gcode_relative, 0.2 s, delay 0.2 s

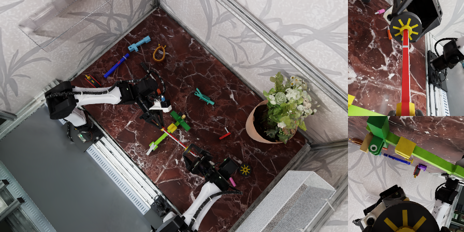R 272 -156 151, 7 90 -43, -94 -9 -32, 59. L 260 14 162, -13 -94 -31, -76 -11 65, 16. Camera 179 -152 1166, 15 15 -98, 71 -70 0

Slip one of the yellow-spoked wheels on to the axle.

T1 G91 G1 X-0.5 Y5.3 Z1.0 A0.0 B0.0 C0.0 S17.8
T2 G91 G1 X-1.8 Y-0.4 Z-0.5 A0.1 B0.2 C-0.2 S0.0
